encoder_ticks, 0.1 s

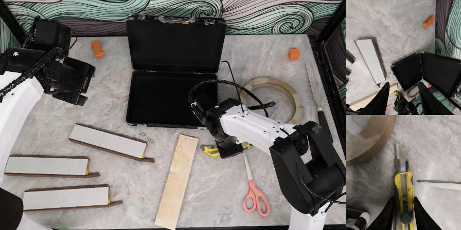R joints 32 116 73 -55 18 111, 302 -177 15, 7 -34 -94, -97 -22 0, 36. L joints -8 98 94 -62 5 -79, 397 231 213, 40 -15 -91, 85 -32 42, 55. Camera -1 7 840, 45 0 -89, 0 -100 0
2416,3363,2876,1421,2255,3306,36,1957,3165,3123,1340,2106,1148,55

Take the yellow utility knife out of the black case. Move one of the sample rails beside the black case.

2416,3362,2879,1423,2256,3304,0,1957,3165,3123,1340,2106,1148,55
